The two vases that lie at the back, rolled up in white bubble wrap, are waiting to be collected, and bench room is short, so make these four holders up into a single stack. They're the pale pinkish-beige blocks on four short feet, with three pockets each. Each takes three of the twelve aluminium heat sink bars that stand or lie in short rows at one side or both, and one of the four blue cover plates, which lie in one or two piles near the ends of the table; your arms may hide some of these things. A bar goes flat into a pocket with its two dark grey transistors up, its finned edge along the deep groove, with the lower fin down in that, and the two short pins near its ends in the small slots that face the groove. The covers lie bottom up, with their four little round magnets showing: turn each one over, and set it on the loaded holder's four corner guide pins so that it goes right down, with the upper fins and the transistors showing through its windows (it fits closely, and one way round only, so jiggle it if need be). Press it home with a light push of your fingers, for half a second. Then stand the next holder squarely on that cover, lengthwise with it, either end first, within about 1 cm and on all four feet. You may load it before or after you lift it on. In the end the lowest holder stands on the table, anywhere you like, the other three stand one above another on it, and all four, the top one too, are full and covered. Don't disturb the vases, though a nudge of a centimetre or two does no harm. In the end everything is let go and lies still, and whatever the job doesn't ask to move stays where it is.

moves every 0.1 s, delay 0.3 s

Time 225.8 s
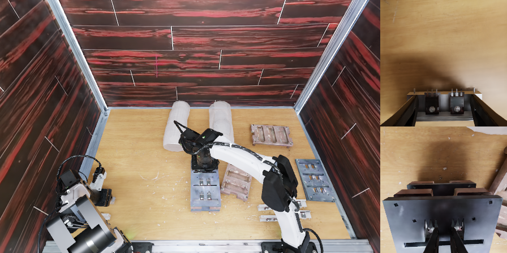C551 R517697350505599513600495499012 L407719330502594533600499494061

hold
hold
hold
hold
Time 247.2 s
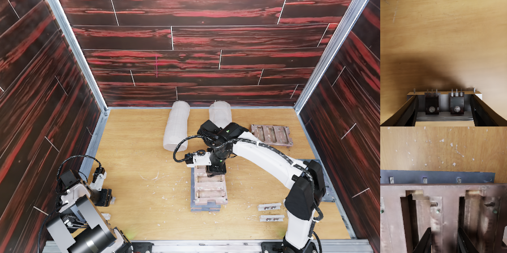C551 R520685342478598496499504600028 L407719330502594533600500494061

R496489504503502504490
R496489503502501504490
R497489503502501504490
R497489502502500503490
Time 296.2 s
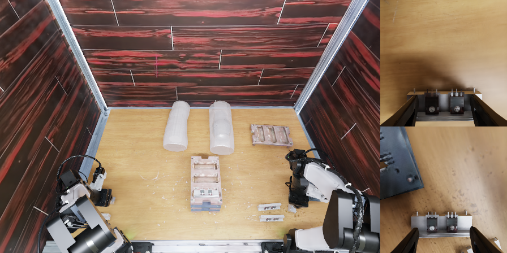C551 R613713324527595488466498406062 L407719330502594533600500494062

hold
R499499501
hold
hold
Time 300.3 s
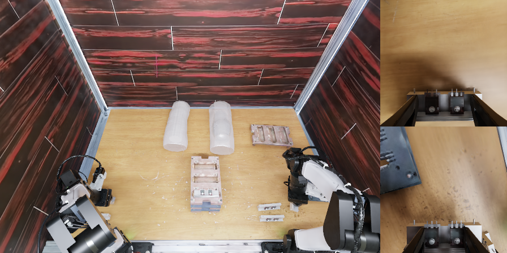C551 R609707324529595486470496405044 L407719330502594533600500494062

R443458509506463493490
R443459512508462493490
R442460514508461493490
R441461516508460493490
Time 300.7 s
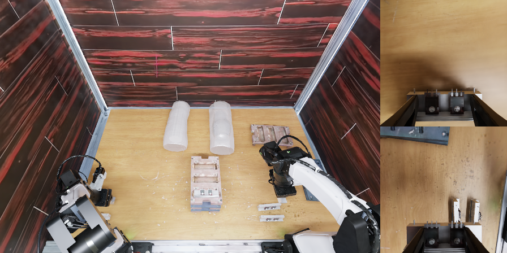C551 R589694327532595504511501401044 L407719330502594533600500494062

R438461517509458493490
R435461518510457494490
R432464519510456495490
R430467520511455495490
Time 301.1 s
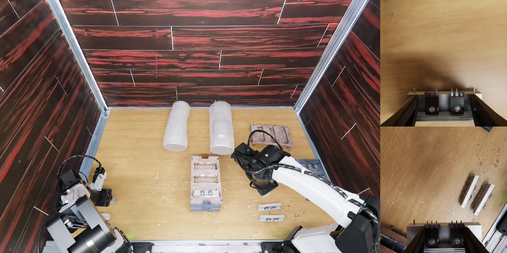C551 R566684330527594522552505415044 L407719330502594533600500494062

R427473520511454496490
R424476520512454497490
R425480520513457499490
R426481521514461502490
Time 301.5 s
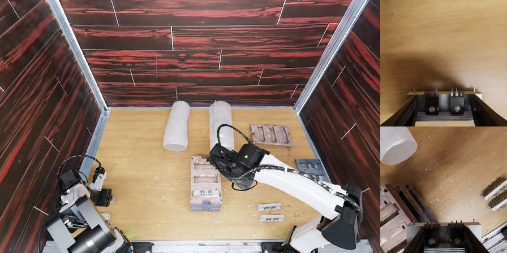C551 R544676333516592536584506447044 L407719330502594533600500494062

R443489518512471503490
R457495515511480504490
R474499510509489504490
R484503507507494504490
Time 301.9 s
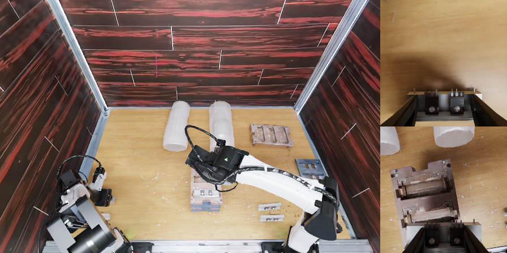C551 R523676336502590543599505486044 L407719330502594533600500494062

R492505505506497503490
R495503505505498503490
R493495506506499504490
R492488507506499505490
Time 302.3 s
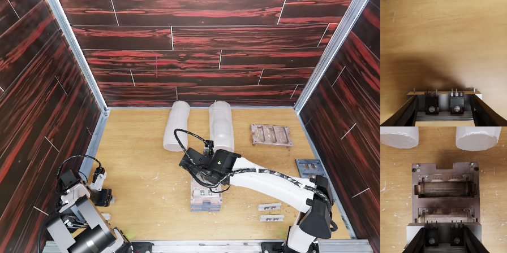C551 R517679337497589545600505498044 L407719330502594533600500494062

R491486507506499506490
R492486506506499505490
R492486506506499505490
R492486506506499505490
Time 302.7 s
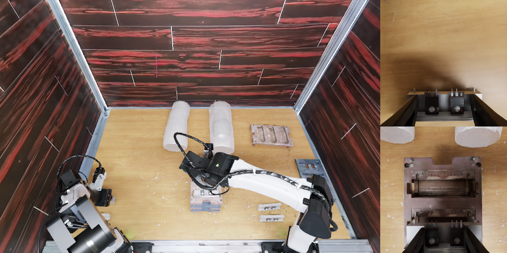C551 R518683337498590545600503498044 L407719330502594533600500494062

R493486506506499505490
R495487505505500504490
R498488504504500503490
R500491503503500502490
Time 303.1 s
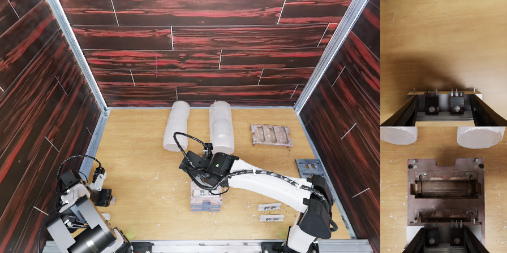C551 R517682337496589546600504499044 L407719330502594533600500494062

R500494502
R500497501
hold
hold
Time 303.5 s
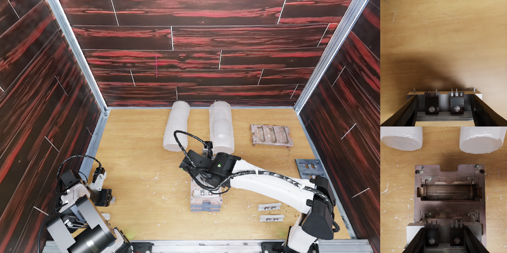C551 R516680338494587549600507500044 L407719330502594533600500494062

hold
R500506500500501500490
R500511500
R501515500
R502517498
R502516498
R501512499
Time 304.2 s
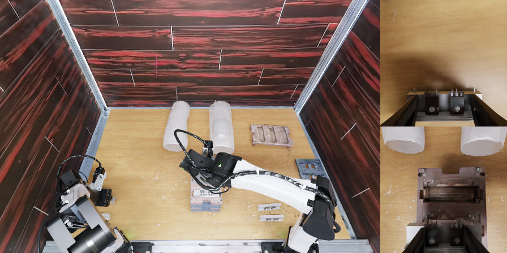C551 R515680339493586550600508500044 L407719330502594533600500494062

R502510499
R504508498
R507507496
R508506495
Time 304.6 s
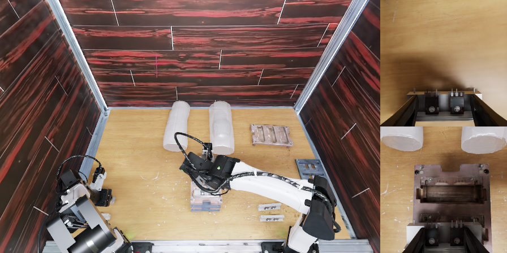C551 R515683339493586550600508500044 L407719330502594533600500494062

R509506494
R507506495
R505507496
R504507497
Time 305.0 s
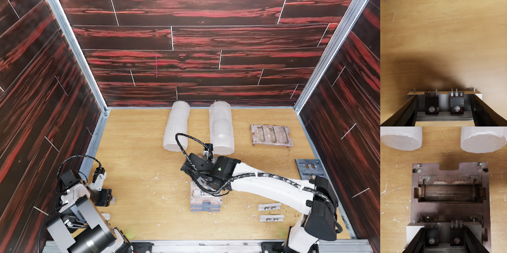C551 R516683338493586550600508500044 L407719330502594533600500494062

R504507498
R504507498
R504507498
R503506498
R502503499
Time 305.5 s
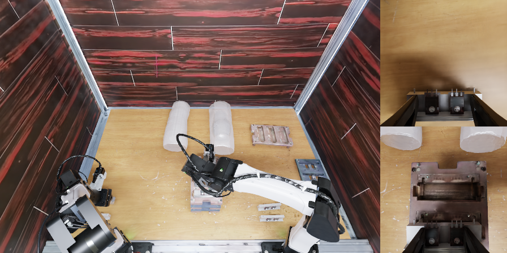C551 R517683338492586550600509500044 L407719330502594533600500494062

hold
hold
hold
hold
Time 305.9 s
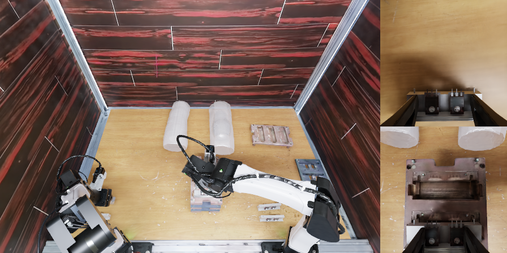C551 R517685337494587550600507500044 L407719330502594533600500494062

R500503500500501500490
R500506501
R500507501
R500508501
R500510500
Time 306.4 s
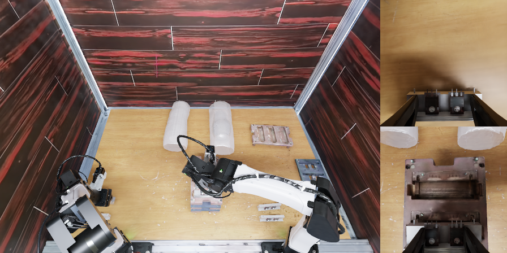C551 R518685337494587550600508499044 L407719330502594533600500494062

R500509500
R500506500
R500506500
R500507500
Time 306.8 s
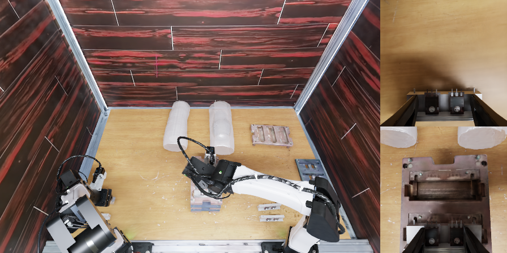C551 R518687337494586550600508499044 L407719330502594533600500494062

R500507500
R500506500
R500506500
R500506500
R500506500
R500506500
R500503500498500500519 L500500500500500500460
R500501500498500500519 L500500499500500500460
R499500499498500500518 L500500500501500500460
R500499498 L500500500500500500460
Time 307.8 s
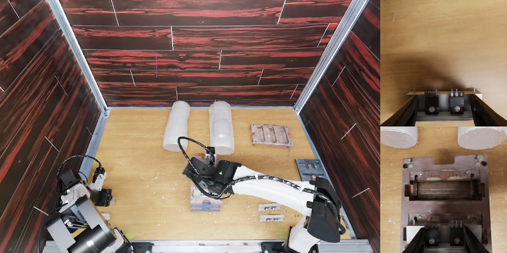C551 R518687337493586551600509499044 L407719330502594533600500494053

R500491498 L500500499500500500460
R500482498
R500481498 L504489494498498498490
R500483498 L509477489495496495490
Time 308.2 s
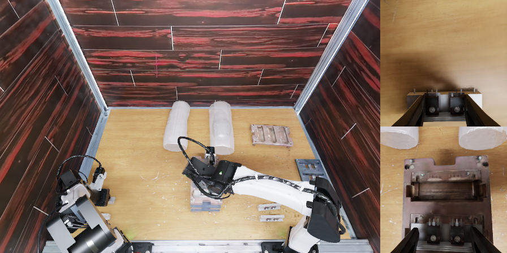C551 R517687337493586551600509499062 L407719330502594533600500494045

R506482495496497497500 L515462493496492496490
R511474494494494496500 L517450502499489499490
R533479498493493497461 L531446514503488503490
R556490502491492497461 L545449518503487504490
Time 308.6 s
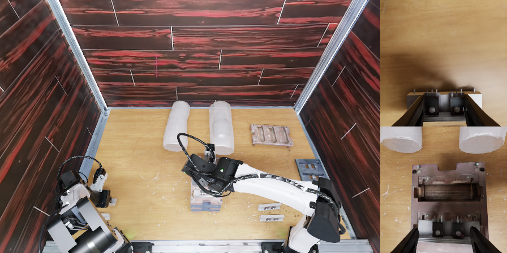C551 R517682338492586551600510499062 L410717327506596529600495496045

R579504502490492496478 L557454519503488503490
R584509501490491496500 L558454520505486503490
R580512500490489496500 L557453523506486503490
R574513502490487497500 L558451525508486503490
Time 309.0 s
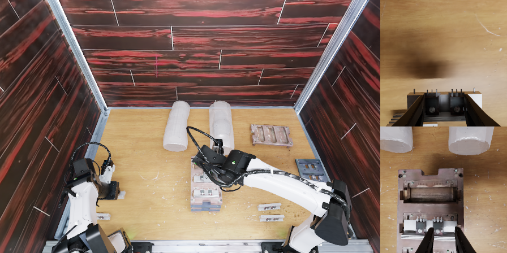C551 R528679340494588546600508499024 L425703331506595530600495496045

R572513504491487498500 L559450527509486503490
R571514505492486499500 L561452528509487502490
R572513506492486499500 L562453530510487501490
R571513507493486499500 L564453531511488500490
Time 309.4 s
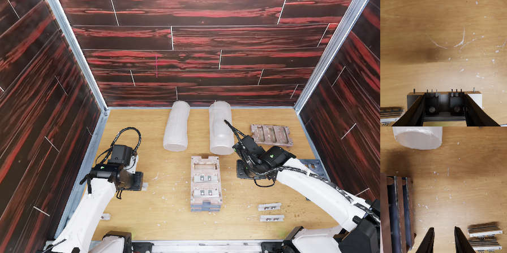C551 R559684342499593536600502496024 L450692335507595531600495494045

R572513508493487499500 L568457532512488499490
R572515508493487499500 L571461532512489499490
R573518509492488499500 L574469532511491499490
R573517510492489499500 L575475532511492499490
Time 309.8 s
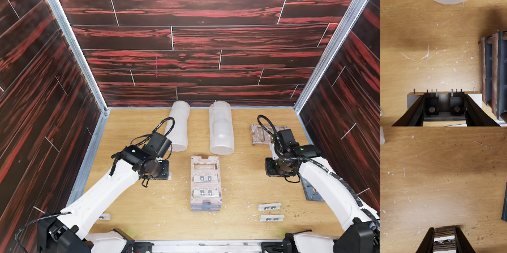C551 R588689345502596528600499494024 L475680341506594533600496494045

R574512514494490499500 L572480531512493497490
R576508518496491499500 L570483530512494496490
R571508519497492499500 L549490525512495496490
R566510518498494499500 L532496522511495496490
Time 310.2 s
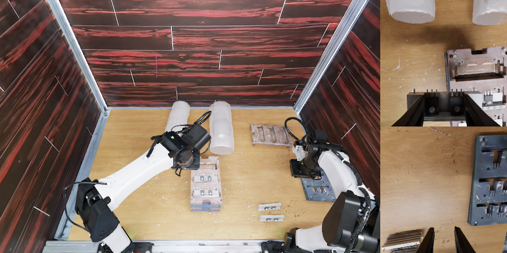C551 R615698345505599515600496493024 L502675348507593536600495495045

R545511515499495500500 L511501516509495498490
R528512511500496500500 L505502515509496498490
R510510506500496501500 L501505512508497500490
R502508504500496502500 L500504510508497500490
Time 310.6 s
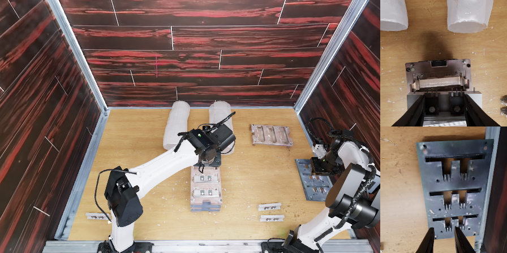C551 R639704349506599509600495493024 L518677351508592539600493495045

R499504503500496503500 L502495512509497499490
R497503501500497503500 L503489513510497497490
R496502501499497503500 L504484514510497497490
R495502501499497503500 L504484514510497497490
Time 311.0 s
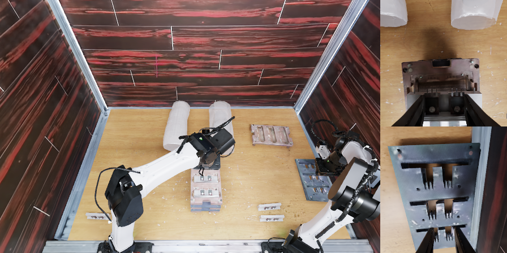C551 R645707350507599509600494493024 L517682351506593537600495496045

R495502500499497503500 L503483513510497497490
R496502500499497503500 L503483513509498497490
R496501500499498503500 L503484511508498497490
R496500500500498503500 L502486508506498498490
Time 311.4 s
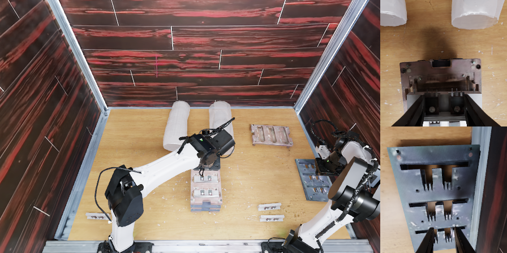C551 R645707351507599509600493494024 L517683351506592538600495496045

R496498500 L502487506505499498490
R498497501 L502489504503500498490
R499497501 L501493501
R500497502 L500496500
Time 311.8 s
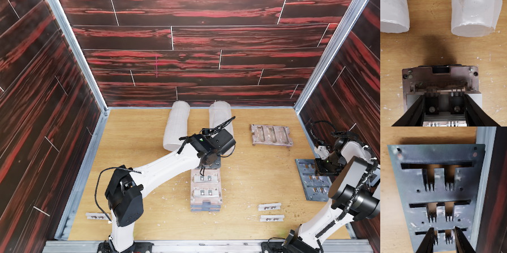C551 R644709351506599508600495496024 L517682353505590543600495498045

R501497502
R501498501
hold
hold
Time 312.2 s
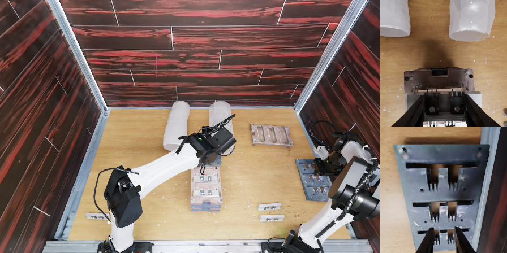C551 R644708351504600509600496497024 L518679354507589545600493498045

hold
R501509501 L500504499
R501517502 L500506498499499500490
R500523502 L500508498
R499524501 L500509498
R499523500 L500513498
R500519500 L499517497
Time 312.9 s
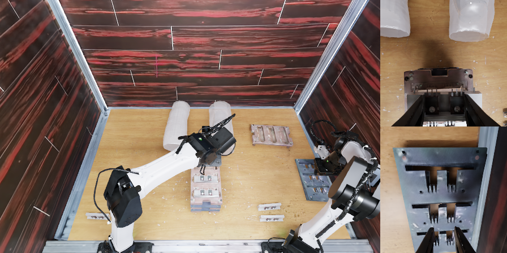C551 R644709351504599510600496497024 L518679354507589546600493498045

R500515499 L499516497
R499513499 L499514497
R499511498 L500512498
R498510498 L499512498
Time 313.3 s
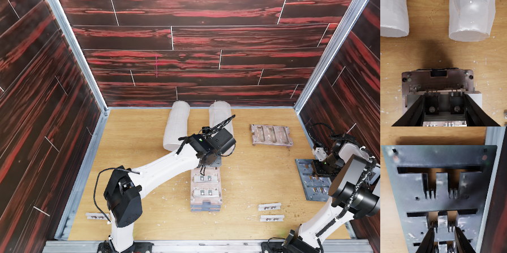C551 R644713352504599509600496497024 L518681354507589546600493498045

R498510497 L499511497
R497510497 L497509496
R498509497 L495508495
R499505498 L494508494
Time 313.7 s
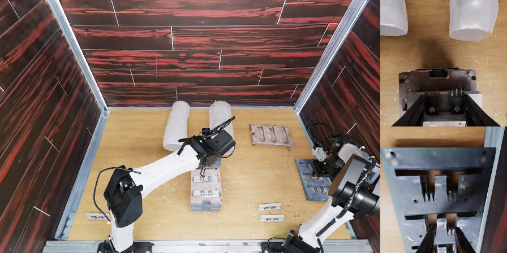C551 R644714352505599510600495497024 L518683354507589546600493498045

L494507494
L495507495
L496507496
L497507496
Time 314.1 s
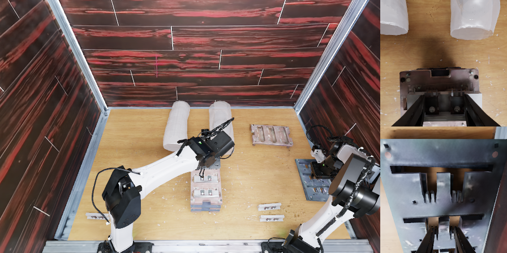C551 R644716351504600509600496497024 L517683354507589546600493498045

L498508497
L498508497
L498506497
L499503498
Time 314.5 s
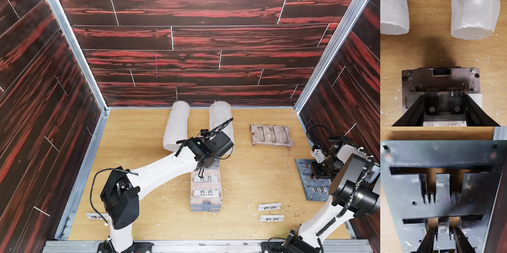C551 R644716351504600509600496496024 L517683353508589546600493498045

L500502499
hold
hold
hold
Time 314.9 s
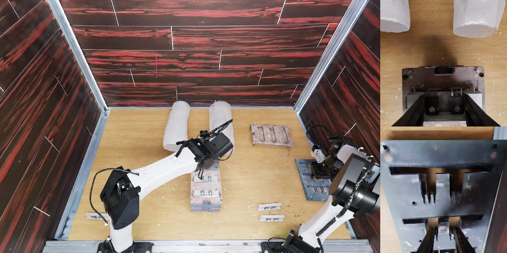C551 R644716351504600509600496496024 L516685353507589545600493499045

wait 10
R500502501 L501501498
R500505502 L501502498
R499506502 L501502498
R500508502 L501502498
R500509503 L501502498
R500508504 L501502498
R501507504 L501502498
R501506504 L501502498
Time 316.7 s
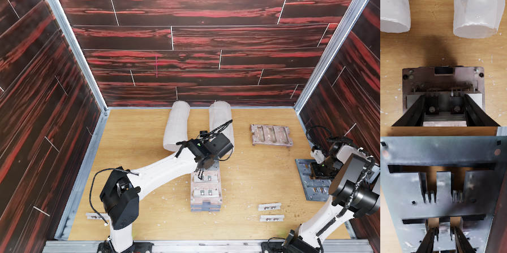C551 R644717351504600508600496496024 L516685353506589546600493499045

R500505504 L501502498
R500505503 L501502498
R500504503 L501502498
R500504503 L501501499
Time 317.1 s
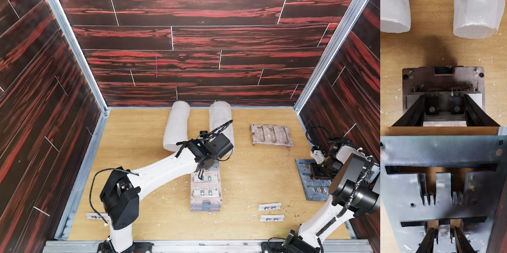C551 R644718351504600509600496496024 L516685353506589546600493499045

R500502502 L501501499
hold
hold
hold
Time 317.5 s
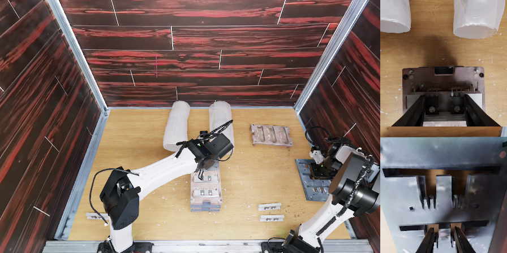C551 R644719351504600508600496496024 L516685353506589546600494499045

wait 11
R500500500500500500477 L501502498
R500499500500500500477 L501502497
R500500500500500500489 L501502498
R500500500500500500489 L501502498
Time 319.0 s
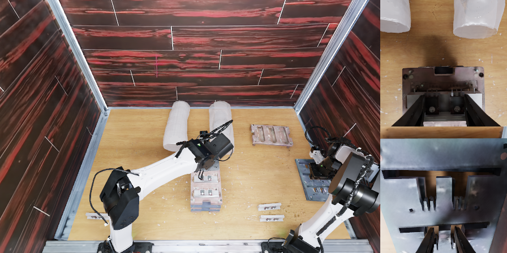C551 R644719352504600509600496496018 L516685353507589546600493499045

R500500500500500500489 L501502499
L501502499
L500502499
L500502499
L500502499
L500502499
L500502499
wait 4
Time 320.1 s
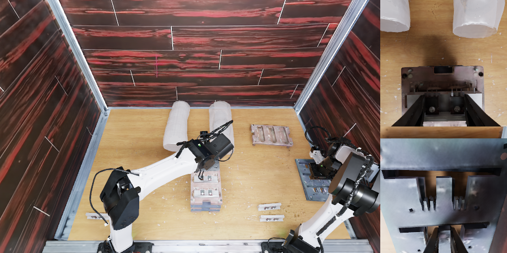C551 R644719352504600509600496496012 L516685353506589546600493499045

L500504500
L500507501
L499509502
L499510502
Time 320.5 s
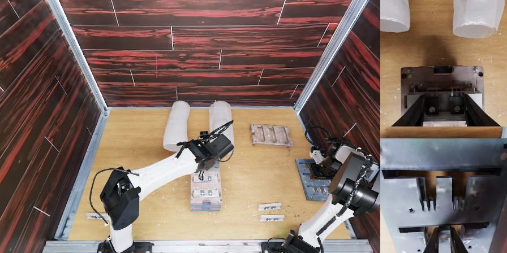C551 R644719352504600509600496496012 L517685353506588546600493499045

L498511502
L498512502
L497511502
L497511502
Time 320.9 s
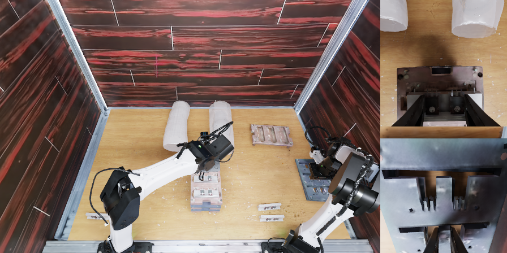C551 R644719352504600509600496496012 L517686353507588546600492499045

L497511502
L497511502
L497511502
L497511502
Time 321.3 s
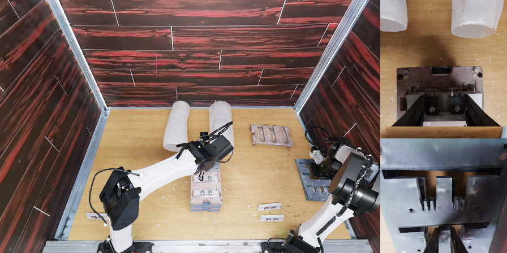C551 R644719352504600509600496496012 L517686353508588547600491499045

L497511502
L497511502
L499504501
L500497500
L500497500
L500497500
L498498500
L496499500
L496499500
L496499500
